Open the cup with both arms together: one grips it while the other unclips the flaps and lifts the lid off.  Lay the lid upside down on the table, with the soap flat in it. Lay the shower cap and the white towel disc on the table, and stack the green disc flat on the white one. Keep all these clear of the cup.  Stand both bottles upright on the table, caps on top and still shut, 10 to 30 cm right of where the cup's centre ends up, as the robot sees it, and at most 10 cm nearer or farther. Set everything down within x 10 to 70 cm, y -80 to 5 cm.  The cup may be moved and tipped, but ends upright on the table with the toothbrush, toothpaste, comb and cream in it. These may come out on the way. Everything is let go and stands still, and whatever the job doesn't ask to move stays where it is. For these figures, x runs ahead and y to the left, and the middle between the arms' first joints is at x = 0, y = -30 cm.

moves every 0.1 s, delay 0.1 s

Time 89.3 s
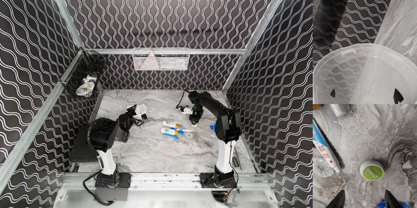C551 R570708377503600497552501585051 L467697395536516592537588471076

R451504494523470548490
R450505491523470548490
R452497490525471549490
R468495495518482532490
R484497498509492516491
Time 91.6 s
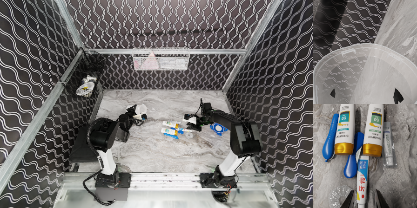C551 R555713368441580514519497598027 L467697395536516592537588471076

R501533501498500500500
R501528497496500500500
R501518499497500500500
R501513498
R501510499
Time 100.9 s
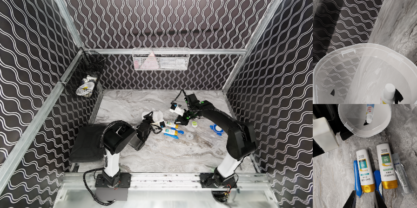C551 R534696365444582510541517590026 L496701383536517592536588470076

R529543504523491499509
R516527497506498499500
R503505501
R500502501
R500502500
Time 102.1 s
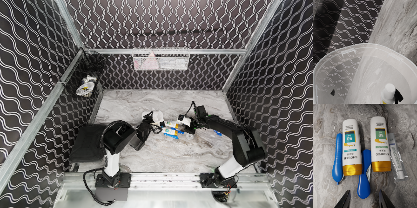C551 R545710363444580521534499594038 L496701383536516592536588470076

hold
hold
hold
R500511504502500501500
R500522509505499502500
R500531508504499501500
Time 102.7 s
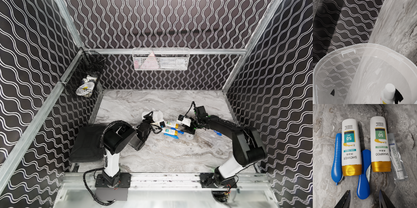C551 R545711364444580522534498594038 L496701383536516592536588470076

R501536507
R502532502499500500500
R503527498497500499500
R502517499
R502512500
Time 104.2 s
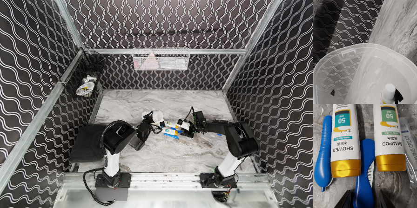C551 R545723363443579521534499594038 L497701383536517592536588470076

R502503499
R502503499
R502503499
R502503499
R502503499
R502503499
R502503499499500499495
R502503499499500499495
R501503499499500499490
R502502500499501498490
R503502500500501498490
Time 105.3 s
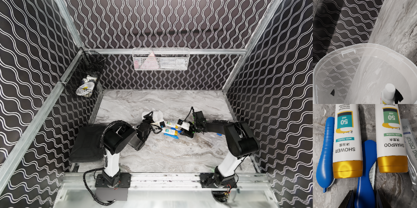C551 R545723363442579520532500595029 L497701383536517592536588470076

R503502500500501498490
R503502500500501498490
R503502500500501498490
R503502500500501498495
R503502500500501498495
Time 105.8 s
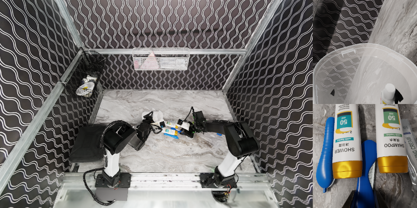C551 R545723363442579520532500595024 L497701383536517592536588470076

R513501493499499498495
R524499486499497498505
R533492481497498498500
R536484473495499497500
R517466472485505498500
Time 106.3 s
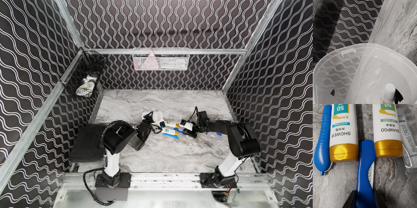C551 R553723362444580520533499594024 L497701383536517592536588470076

R497449474478510500500
R471433488474514503500
R454424499473518505500
R445424499470519506500
R444431494466519506500
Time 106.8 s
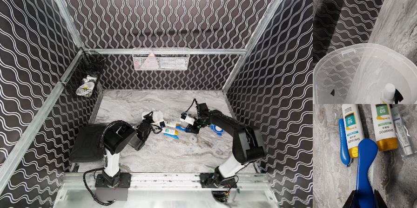C551 R550706360451587506545519587024 L497701383536517592536588470076

R445440493464519506500
R443442493466518506500
R444464508482511510500
R446486522499504513500
R452503519501501511500
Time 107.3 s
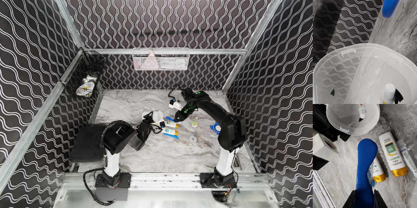C551 R530690367452587491559540570023 L497701383536516592536588470076

R451506520500501510500
R448501522501501510500
R447497525502501511500 L502498500
R452496523503500511500 L505491499502502497500
R459496519503499510500 L503492500502501498500
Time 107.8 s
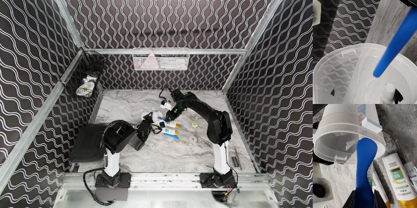C551 R517700373451586489559542569023 L496703383535519592535588469076

R472490511502499509500 L501492501502500498500
R480486507502500508500 L500492501502499498500
R486484504502501507500 L500492501502499498500
R487484503502501507500 L500493501
R487484503502500507500 L499493501
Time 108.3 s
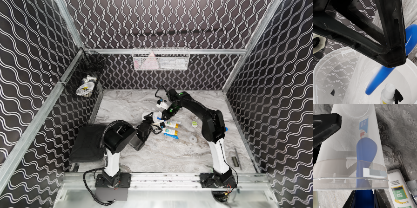C551 R511702376450586489558543569023 L497703383536519591535588468076

R487484503502500507500 L499493502
R488485503502500507500 L499494501
R490488501501499506500 L499497501
R493491500501499505500
R494492500501499504500
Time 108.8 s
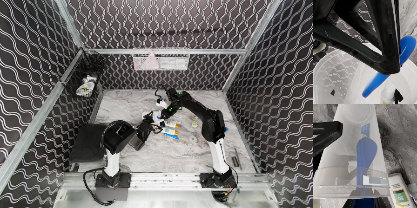C551 R509700377447584490557544569023 L497701383535516592537588470076

R496494499 L500502500
R498495499 L500503500
R500496499 L499504499
R501496499 L499505499
R501497499 L499505499
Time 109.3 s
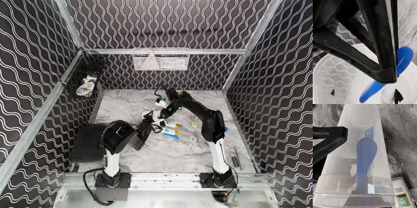C551 R508699377444583490555546570023 L497700383535515592538588471076

R501497499 L499505499
R501497499 L499505499
R501497499 L499505499
R501497499 L499505499
R501497499 L499505499
R501497499 L499505499
R501497499 L499505499
R501497499 L499504499
R501498499 L499503499
L500503499
L500502499
hold
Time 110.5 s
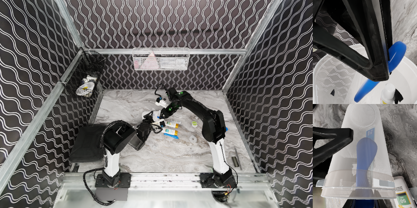C551 R508698377444582490555545570023 L497700383535516592537588470076

hold
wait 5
R500502500500500499514
R500502500500500499512
R501502500500500499507
hold
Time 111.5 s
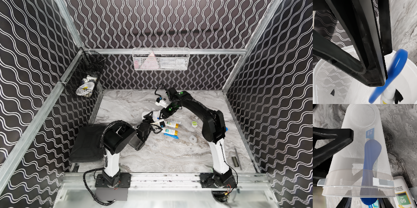C551 R508698377444582490555545570035 L496701383535517592537588470076

hold
hold
R516491489500499500500
R533481478500498500500
R538481482514492503500
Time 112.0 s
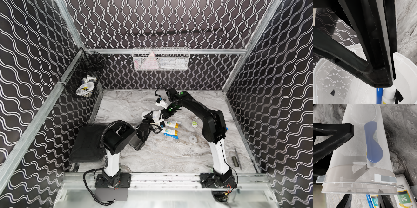C551 R510698374445583489555546570035 L496701383535517592537588470076

R536482496530487508500
R525501506545479511508
R515516514555474512508
R513529513556472511510
R515530510555473511506
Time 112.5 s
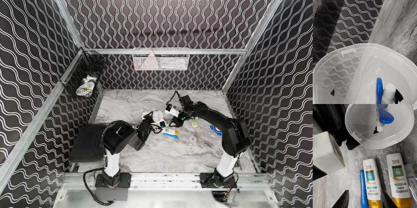C551 R525700364440580504536523590043 L497701383535517592537588470076

R512520506534484507500
R507509502513495504500
R498494508505499503500
R497493507502501503500
R497494506502501503500
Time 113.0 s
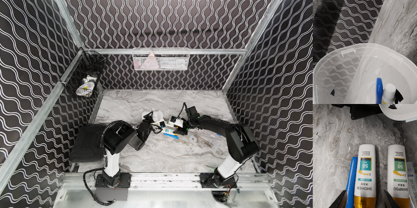C551 R530711361436576513521501598047 L497701383535517592537588470076

R497494506502501503500
R498494506502501503500
R498494506502501503500
R498495505
R499496504
R499498503
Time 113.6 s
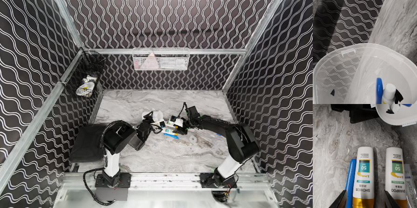C551 R530709362435574515521499598047 L497701383535517592537588470076

R500499502
hold
hold
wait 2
R497511505502500501500
R495522510505500502500
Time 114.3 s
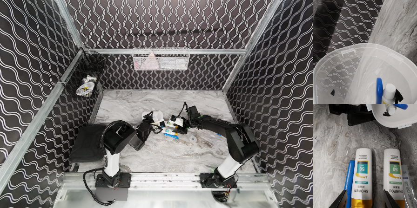C551 R530709363434573516522499598047 L497701383535517592537588470076

R495533507503500501500
R498543500
R501540494496500498500
R502534491495499497500
R501524493496499498500
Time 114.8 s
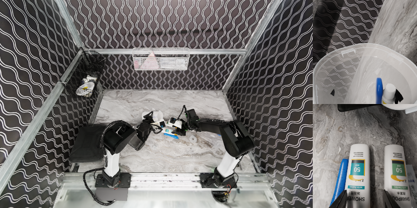C551 R529718364433572518522497597047 L497701383535517592537588470076

R501519494496499498500
R501516494497499498500
R502517493497500497500
R502516494497500497500
R502517493496500497500
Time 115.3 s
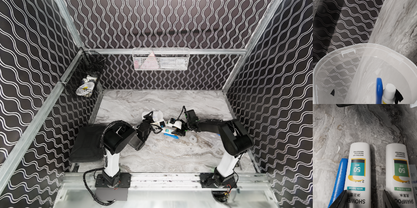C551 R529719364432571517522497597047 L497701383535516592537588470076

R503516494496500497500
R505515495497501496500
R506513497498501496500
R504506499500501497500
R500498501
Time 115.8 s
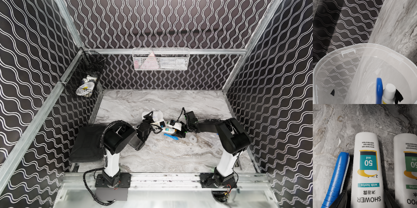C551 R529723363433573515522500597047 L497701383535517592537588470076

hold
hold
hold
hold
hold
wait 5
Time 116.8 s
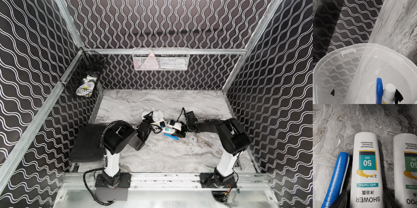C551 R529723363434573515522500597047 L497701383535517592537588470076

hold
R500499500500500500494
R500499500500500500494
R500499500500500500487
R500499501500500501487
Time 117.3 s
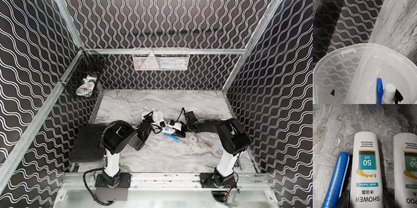C551 R530723363434574516523500597040 L497701383535517592537588470076

R500499501500499501487
R500499501500499501487
R500499500500499501494
R499499500500499501494
R509483489495498499494
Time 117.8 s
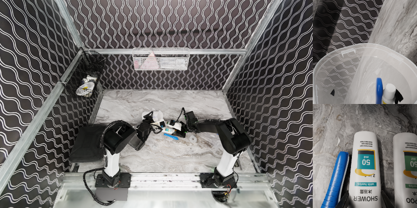C551 R530723363435574516523500597037 L497701383535517592537588470076

R519467479491497497504
R541459484491492480500
R555457495494487466500
R561460514498484456500
R566467518498484451500
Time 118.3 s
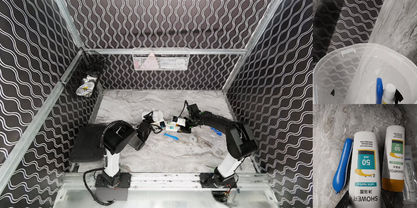C551 R540710364450586510517498599037 L497701383535517592537588470076

R568476519495486448500
R569480521494487447500
R569480525495487447500
R567478529497487447500
R566486535498488453500
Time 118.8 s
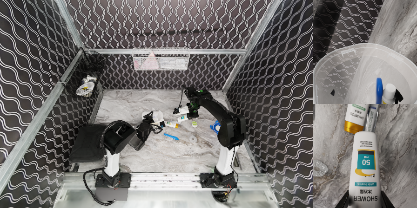C551 R560695381505599512496488599037 L497701383535517592537588470076

R564494540499489459500
R566503543500491462500
R569507546501492463500
R570507546501492462500
R568506549503491463500
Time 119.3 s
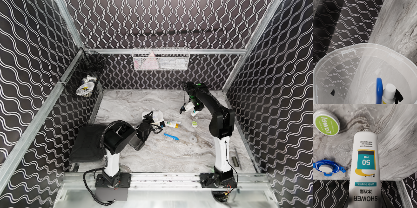C551 R582695397547587516480493598037 L497701383535517592537588470076

R556508546504493469500
R545511541506495475500
R527517524503498485500
R513521509500500493500
R506518501498500496500
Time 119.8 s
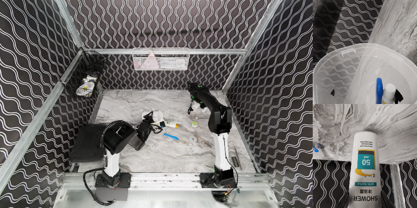C551 R599700410568570522472497596037 L497701383535517592537588470076

R504514500498500497500
R504511501499500497500
R504509501499501497500
R504509501499501497500
R504508501499501497500
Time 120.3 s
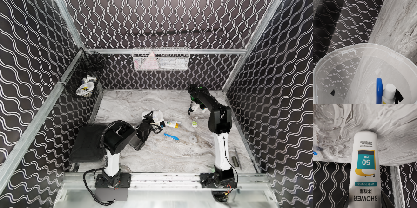C551 R599702410568570522471498596037 L497701383535517592537588470076

R504507501499501497500
R504503501
R503501500
R502502500
hold
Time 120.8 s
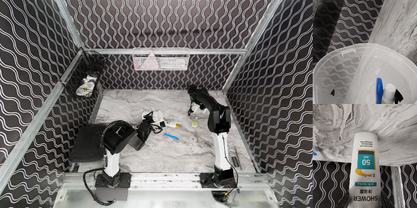C551 R600703410570568521472500596037 L497701383535517592537588470076

hold
R500501500500500500520
R500501500500500501520
R500501500500500500513
hold
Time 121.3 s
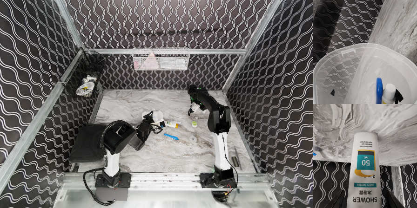C551 R600703410571568521472500596055 L497701383535517592537588470076

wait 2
R489488488497501500500
R479475477494503499500
R468464474494503501500
R457460475496502503500
R441480471497506524500
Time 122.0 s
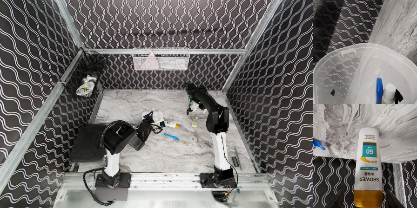C551 R595696408571568519474500597055 L497701383535517592537588470076

R430503467496511545500
R427513466497513555500
R426509469499513558500
R424494471503513559500
R422480479508513560500
